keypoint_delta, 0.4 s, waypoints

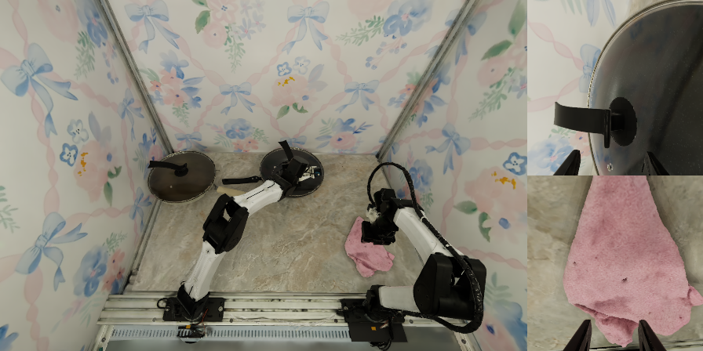R 411 796 332, 1 100 0, 99 -1 -15, 41. L 139 725 629, 20 51 84, 19 82 -54, 54. Camera 882, 1 77 63, 100 -1 0

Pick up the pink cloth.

R503523500504499498496499501 L504506523507491505507498498
